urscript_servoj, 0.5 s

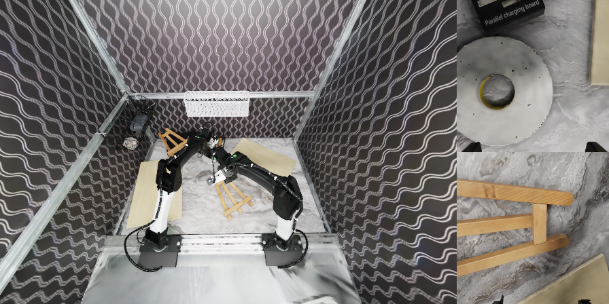R joints 45 105 93 -60 5 -78, 306 -19 164, 27 17 -95, 81 50 32, 47. L joints -23 136 123 -53 4 7, 514 78 95, 35 -21 -92, -51 -86 0, 71. Camera -128 -37 911, 63 0 -78, -1 -100 0
servoj([0.7903, 1.8348, 1.6267, -1.0463, 0.0806, -1.3577]) # right
rq_move(126) # right
servoj([-0.3966, 2.3799, 2.1506, -0.9271, 0.0620, 0.1202]) # left
rq_move(62) # left

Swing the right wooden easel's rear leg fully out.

servoj([0.7627, 2.1043, 1.8124, -1.1236, 0.0446, -1.3806]) # right
rq_move(124) # right
rq_move(61) # left
